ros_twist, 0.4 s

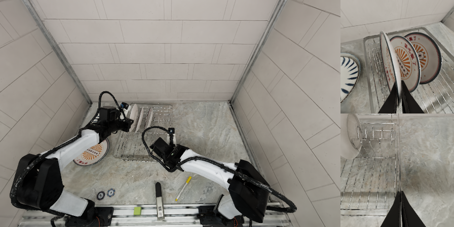R 293 -76 115, 67 -4 -74, -4 -100 1, 2. L 437 157 160, 68 -41 -61, -43 -89 11, 6. Camera -52 -61 806, 65 -1 -76, -1 -100 1

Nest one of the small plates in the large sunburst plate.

right_twist: {linear: {x: 0.000, y: 0.000, z: 0.000}, angular: {x: 0.00, y: 0.00, z: 0.00}}
right_gripper: {position: 0.000}
left_twist: {linear: {x: -0.136, y: 0.009, z: 0.150}, angular: {x: 0.18, y: -0.54, z: -0.14}}
left_gripper: {position: 0.000}
